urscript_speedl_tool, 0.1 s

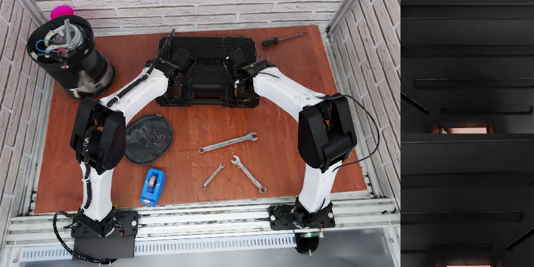R 144 797 412, 0 99 17, 100 0 -1, 40. L -82 796 416, 0 98 18, 100 0 -1, 40. Camera 856, 1 94 35, 100 -1 0

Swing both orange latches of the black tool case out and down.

speedl(in_tool([0.045, -0.012, -0.002, 0.02, 0.57, 0.07]), a=5) # right
rq_move(255) # right
speedl(in_tool([0.026, 0.010, 0.003, -0.03, 0.50, -0.01]), a=5) # left
rq_move(255) # left
